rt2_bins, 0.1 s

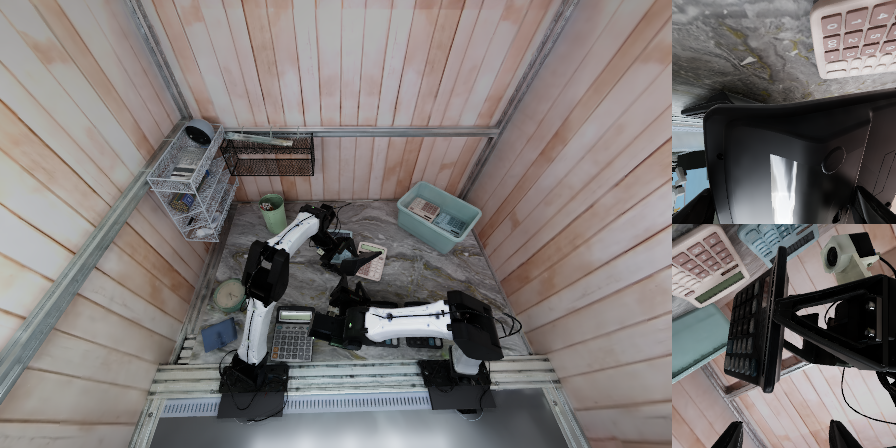R 226 8 185, 97 -13 -22, 23 83 51, 49. L 315 8 135, -36 -66 -66, 80 -59 14, 80. Camera -120 66 893, 63 -2 -78, -3 -100 0

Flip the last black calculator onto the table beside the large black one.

0 128 128 128 128 129 128 110 128 128 128 128 128 128 93
